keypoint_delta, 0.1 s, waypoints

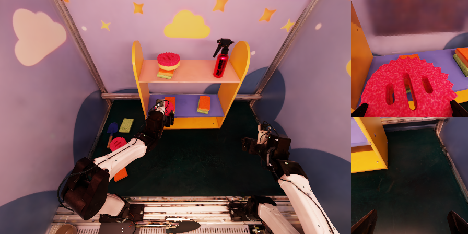R 406 623 345, 11 62 78, 99 0 -14, 97. L -58 557 492, 16 24 96, 99 -1 -16, 84. Camera 799, 1 78 63, 100 -1 0

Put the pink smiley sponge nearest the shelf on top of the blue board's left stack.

R500500499496499502505499501 L511497549464510501545510490
